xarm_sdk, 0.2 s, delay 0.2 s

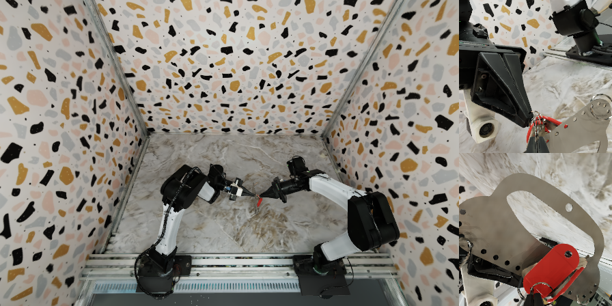R 245 -91 131, -6 86 -51, -70 -40 -60, 2. L 250 -46 123, -38 -93 0, -79 32 -53, 2. Camera -144 77 874, 64 -3 -76, -1 -100 3
right.set_servo_cartesian([245.4, -90.9, 130.8, -130.3, 38.4, -23.9])
right.set_gripper_position(14)
left.set_servo_cartesian([249.7, -46.2, 122.8, -90.0, -58.0, 157.8])
left.set_gripper_position(14)

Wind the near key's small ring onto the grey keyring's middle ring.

right.set_servo_cartesian([250.1, -93.1, 127.4, -140.8, 39.1, -22.1])
right.set_gripper_position(0)
left.set_servo_cartesian([259.4, -51.8, 128.2, -89.8, -56.3, 160.2])
left.set_gripper_position(0)
